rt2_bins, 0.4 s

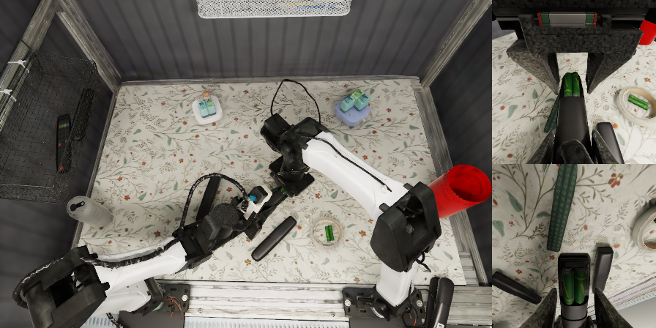R 277 -60 122, -9 10 -99, -75 -66 0, 35. L 231 -6 121, 58 -70 -42, -77 -64 0, 33. Camera -1 -3 868, 42 7 -90, 2 -100 -6

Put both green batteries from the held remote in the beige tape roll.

0 128 128 128 128 128 128 157 128 128 128 128 128 128 255
